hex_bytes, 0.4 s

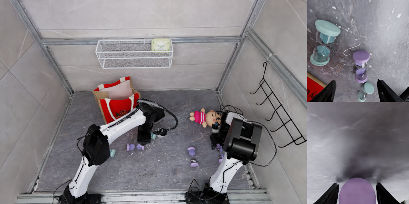R 377 877 376, 0 97 -24, 100 1 3, 59. L -61 792 397, -14 99 -2, 1 -1 -100, 64. Camera 897, 0 77 64, 100 1 0

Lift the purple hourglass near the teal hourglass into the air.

8068018027F98047FC5428047FD80080080080049B
